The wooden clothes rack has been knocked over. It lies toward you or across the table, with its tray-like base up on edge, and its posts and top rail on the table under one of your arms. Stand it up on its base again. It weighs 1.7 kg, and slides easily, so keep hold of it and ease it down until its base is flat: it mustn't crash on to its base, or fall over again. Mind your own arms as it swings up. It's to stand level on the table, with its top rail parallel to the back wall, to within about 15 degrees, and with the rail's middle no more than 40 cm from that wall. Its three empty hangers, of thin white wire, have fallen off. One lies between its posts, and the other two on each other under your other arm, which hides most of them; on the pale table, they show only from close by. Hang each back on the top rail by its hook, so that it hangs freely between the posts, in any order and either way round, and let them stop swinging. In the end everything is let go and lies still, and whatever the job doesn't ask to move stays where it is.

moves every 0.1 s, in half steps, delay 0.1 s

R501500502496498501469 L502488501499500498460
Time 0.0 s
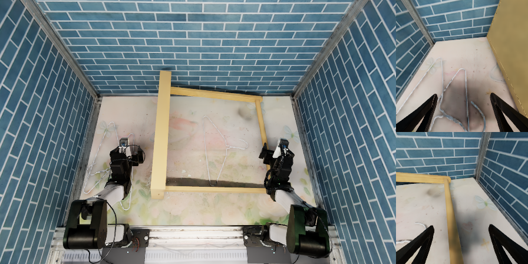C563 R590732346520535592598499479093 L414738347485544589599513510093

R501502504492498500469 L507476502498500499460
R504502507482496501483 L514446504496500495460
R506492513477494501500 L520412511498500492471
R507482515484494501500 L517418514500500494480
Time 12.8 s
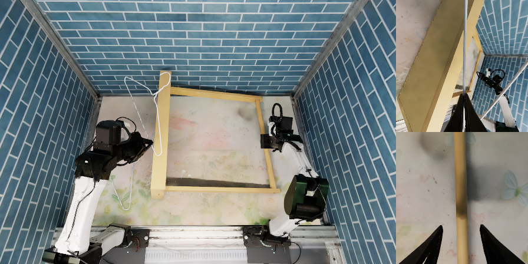C563 R584740355498591541600501501062 L450680329552566554557426535003

L452420485539506463497
L451416484539508465497
L452416481542508466497
L454420480541508469497
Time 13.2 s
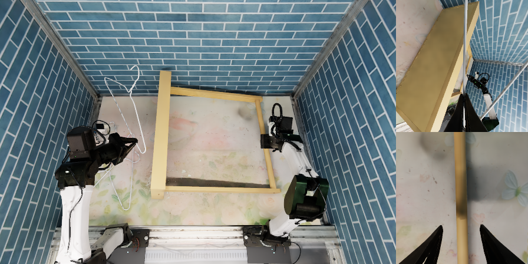C563 R584740355498591541600501501062 L435674328557550565538414533003

L479432479537512478497
L489434478537514483497
L491436478536514487497
L487440477534512488497
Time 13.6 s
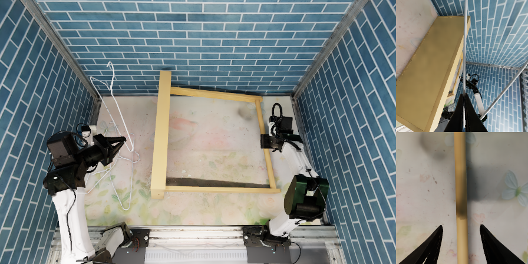C563 R584740355498591541600501501062 L429671328561541568529409529003

L489442478533510490497
L497448478531512493497
L502450479530512495497
L502450479528510496497
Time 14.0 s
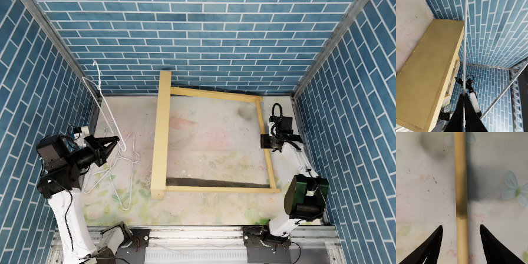C563 R584740355498591541600501501062 L425669327562534571523406525003

L502452480527510498497
L500454479527508498497
L502456480527508498497
L507458481525510499497
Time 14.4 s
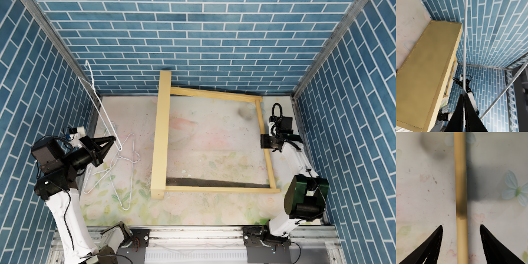C563 R584740355498591541600501501062 L422668327562530573519405523003

L513460481523510501497
L518460482522512504497
L516462483522510504497
L516462483522510504497
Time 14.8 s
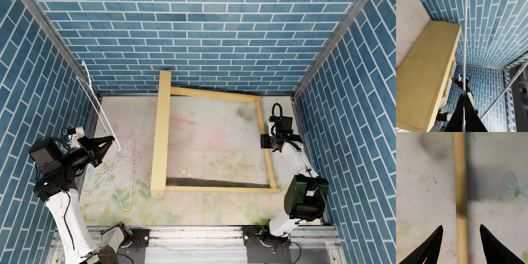C563 R584740355498591541600501501062 L422667326563528573518404521003

L514466483520508504497
L509476489514506504497
L503490497507504502497
hold
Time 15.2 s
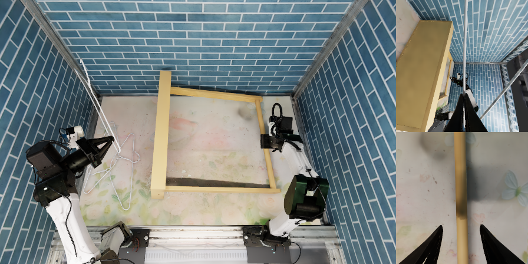C563 R584740355498591541600501501062 L424662324565523572521403512003

L497504503
L497506503
L497506505
L497506505
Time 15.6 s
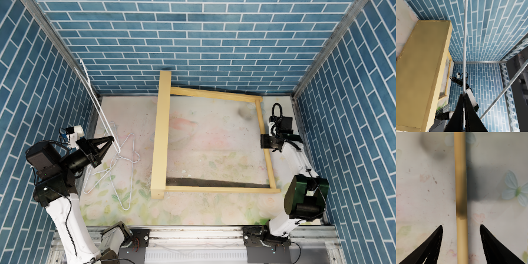C563 R584740355498591541600501501062 L424662324565522572521403511003

L497506503
L499504502
hold
hold
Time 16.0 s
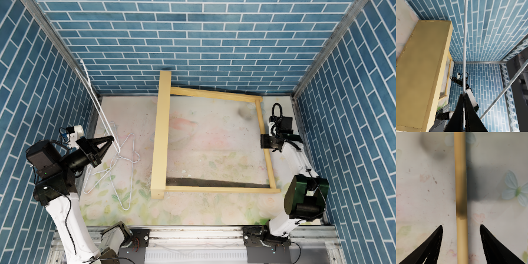C563 R584740355498591541600501501062 L424662324565523572521403511003

R502510506500500500488
R501520510500500500488
R501542523500500500491
R500556534
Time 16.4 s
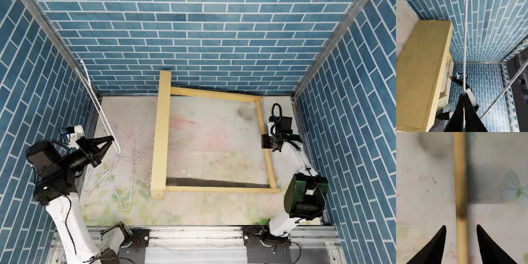C563 R585743356498591540600501501050 L424662324565523572521403511003

R500564540
R500560542
R502546539506500500500
R503534537508500500500
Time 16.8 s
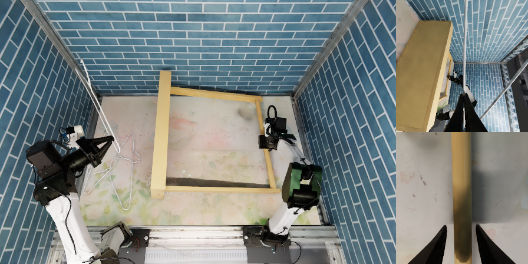C563 R584755361498592538600501502049 L423663325565523573521403512003

R502522529508500500500
R501514523506500500500
R500512513
R499512504
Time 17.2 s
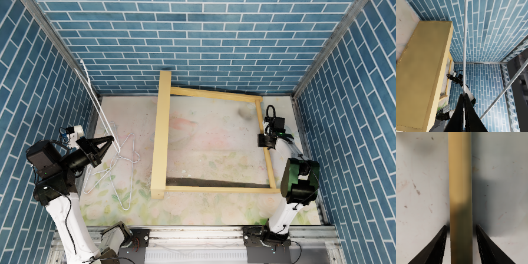C563 R585756365498591542600501502048 L423663325565523573521403512003

R499514498
R499514496
R499514496
R499514496498500501460
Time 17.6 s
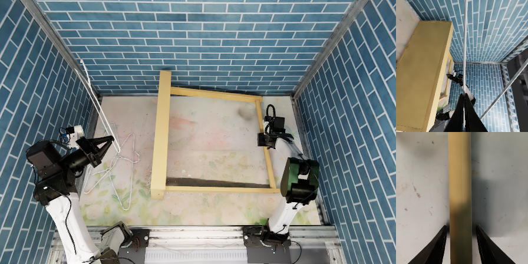C563 R585756365498591542600501502048 L423663325565523573521403512003

R498514494496500501460
R500512492496502501472
R501512489496500501475
R501512489496500499475
